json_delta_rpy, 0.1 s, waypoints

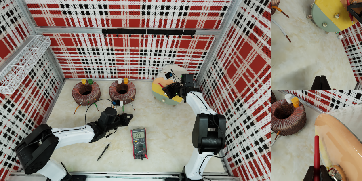R 500 -227 196, 62 52 -59, 63 -77 -1, 8. L 319 -18 152, 59 -69 -42, -29 -66 69, 0. Camera -117 -48 887, 66 1 -76, 2 -100 1

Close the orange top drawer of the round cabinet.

{"right": {"position": {"x": -9.3, "y": 4.3, "z": 5.4}, "rotation": {"roll": -0.1, "pitch": -0.5, "yaw": -0.2}, "grip": 0.00}, "left": {"position": {"x": -38.4, "y": 38.1, "z": -24.1}, "rotation": {"roll": 7.1, "pitch": 0.7, "yaw": -1.3}}}
